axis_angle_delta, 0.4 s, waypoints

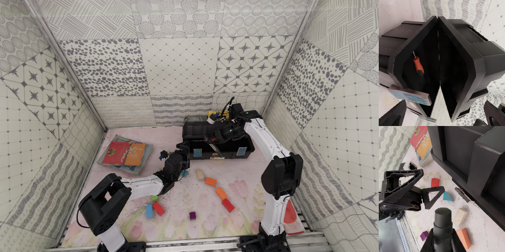R 396 -105 241, 6 75 -66, 59 -56 -58, 19. L 396 11 179, 90 -37 -22, 24 0 97, 93. Camera -87 15 859, 69 -2 -72, -4 -100 -1

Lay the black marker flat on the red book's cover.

right position: 0.0 0.0 0.0; rotation: 0.30 0.43 0.85 0.4; gripper: 0.0
left position: -0.3 0.5 -0.8; rotation: 0.67 0.27 0.69 2.0; gripper: 9.3
